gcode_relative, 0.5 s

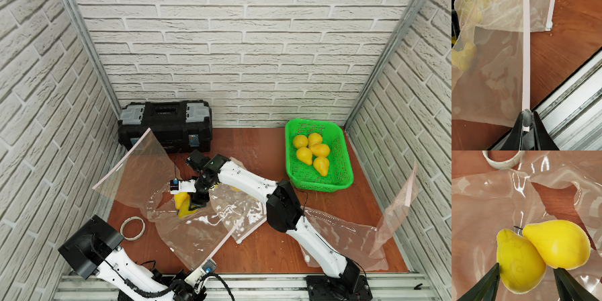R 295 199 54, -16 50 -85, 98 16 -9, 67. L 36 156 53, 65 -23 -72, -61 -72 -32, 12. Camera -127 67 883, 63 -1 -78, -1 -100 0

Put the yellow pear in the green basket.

T1 G91 G1 X-0.5 Y0.1 Z-0.1 A0.1 B-0.4 C-0.1 S59.1
T2 G91 G1 X0.0 Y0.0 Z0.0 A0.0 B0.0 C0.0 S8.0
